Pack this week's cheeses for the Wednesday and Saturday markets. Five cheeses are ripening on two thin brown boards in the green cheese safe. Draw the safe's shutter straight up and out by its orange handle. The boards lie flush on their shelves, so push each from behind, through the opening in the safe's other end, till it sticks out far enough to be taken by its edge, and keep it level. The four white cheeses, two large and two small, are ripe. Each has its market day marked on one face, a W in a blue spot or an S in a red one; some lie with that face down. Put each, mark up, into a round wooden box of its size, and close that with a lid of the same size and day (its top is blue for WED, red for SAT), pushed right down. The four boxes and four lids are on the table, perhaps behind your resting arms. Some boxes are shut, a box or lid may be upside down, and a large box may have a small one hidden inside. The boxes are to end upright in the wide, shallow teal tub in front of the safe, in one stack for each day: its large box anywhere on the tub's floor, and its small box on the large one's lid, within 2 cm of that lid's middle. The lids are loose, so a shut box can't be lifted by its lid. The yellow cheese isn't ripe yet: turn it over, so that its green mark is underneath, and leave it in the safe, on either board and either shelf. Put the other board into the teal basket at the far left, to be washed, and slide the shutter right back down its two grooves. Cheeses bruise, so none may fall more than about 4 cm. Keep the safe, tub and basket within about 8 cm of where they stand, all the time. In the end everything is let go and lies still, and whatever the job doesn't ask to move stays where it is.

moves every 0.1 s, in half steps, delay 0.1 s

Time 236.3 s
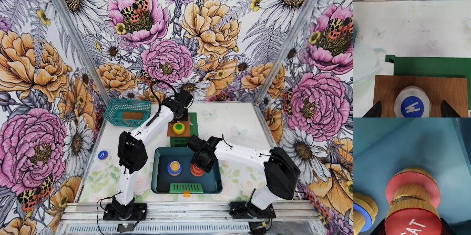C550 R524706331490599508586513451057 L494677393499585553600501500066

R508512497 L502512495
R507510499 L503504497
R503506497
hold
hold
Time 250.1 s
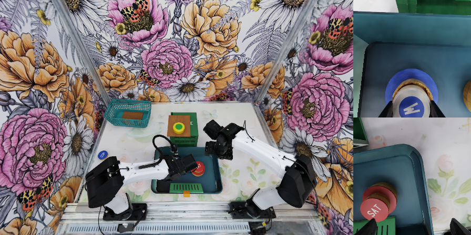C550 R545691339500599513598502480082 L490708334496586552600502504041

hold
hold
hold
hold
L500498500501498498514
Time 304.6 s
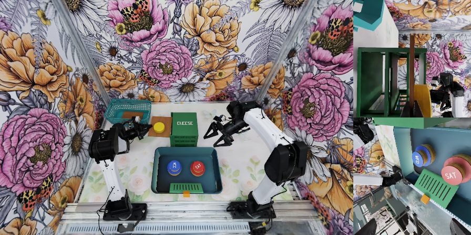C550 R534668345425562477565575489082 L456692389590500543499400501005

L501492518
L501492522
L499492526
L496498523
L495502522502494501496
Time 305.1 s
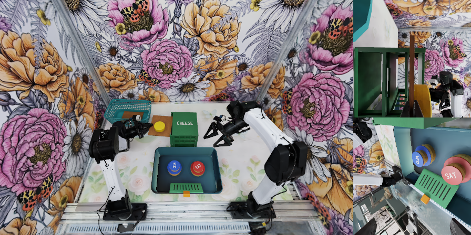C550 R534668345425562477565575489082 L457691390592500540499400501005

L499504517502490501496
L502502514502488501496
L508504512502488501496
L510504511502486501496
L510504507502484501496
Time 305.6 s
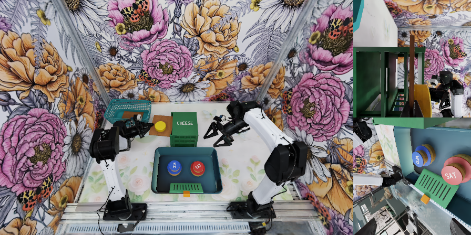C550 R534668345425562477565575489082 L459691390592500539499400501005

L511502505502482501496
L511498505504482502496
L512492503505484502496
L508492501505484502496
L507492499504484502496
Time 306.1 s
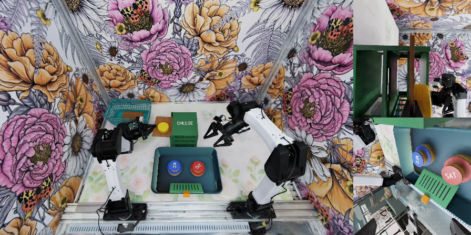C550 R534668345425562477565575489082 L463693389590500543499400502005

L503492497506486501496
L504494495504488500496
L505494494504488500496
L506494492504490502496
L502494495502492501496
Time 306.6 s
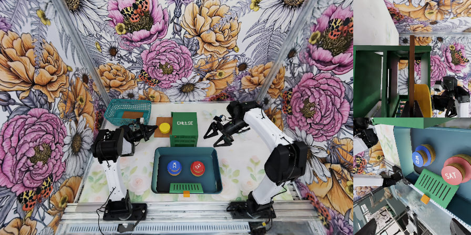C550 R534668345425562477565575489082 L464693388588500547500400500005

L502494496
L499494497
L499494497
L499494497
L499494497
L498494499
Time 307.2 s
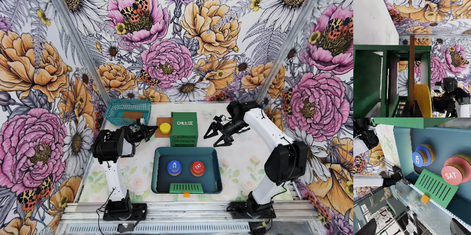C550 R534668345425562477565575489082 L465693387587500549499400501005

L498494499
L497496501
L497496501
hold
hold
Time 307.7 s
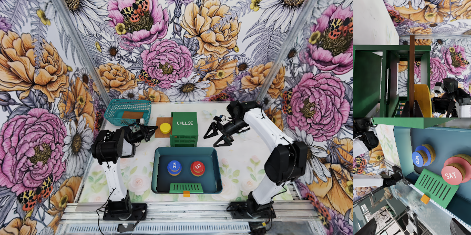C550 R534668345425562477565575489082 L465693387586500550500400500005

L520498500
L542500499
L559502500
L566504499
L564506500
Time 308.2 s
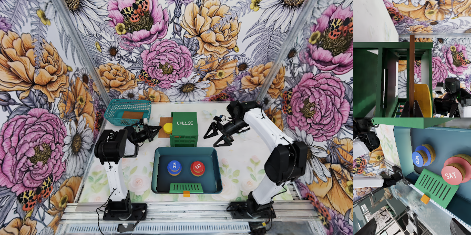C550 R534668345425562477565575489082 L472693387587500550500400500005

L561508501
L556508501
L552510502
L542510504
L539512502
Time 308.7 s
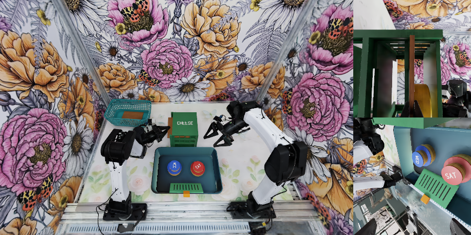C550 R534668345425562477565575489082 L483693386586500551500400500005

L527512503
L520512505
L514512504
L509514504
L507514503500504500532
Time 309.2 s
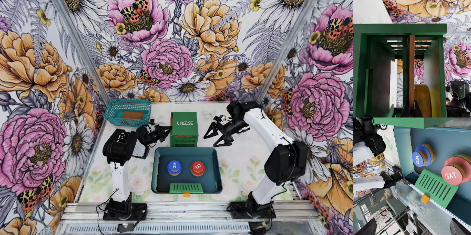C550 R534668345425562477565575489082 L487693386586500551501400499005

L505514502500502500532
L502512501498502499522
L500514496
L500512496
L500508496
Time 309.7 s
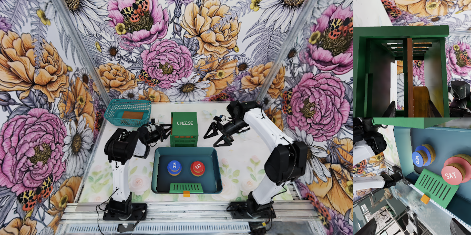C550 R534668345425562477565575489082 L488693387586499551500400498036

L502506496
L500506496
L486506496
L476504496
L471504496
L471504496
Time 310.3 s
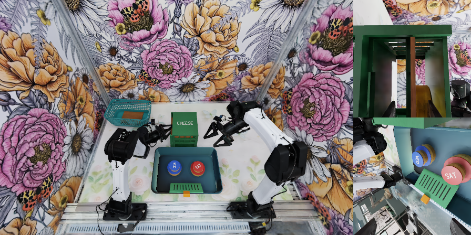C550 R534668345425562477565575489082 L487694387586499550500400499036

L476502494
L482502492
L479500493
L476500496
L476500496
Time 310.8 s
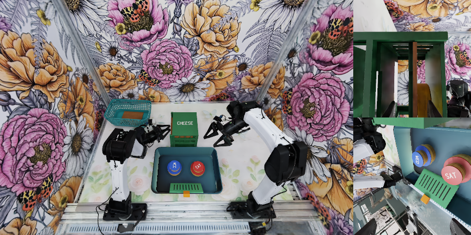C550 R534668345425562477565575489082 L483694387586500551500400499036

L480500495
L487500494
L492500494
L494500493
L494500495
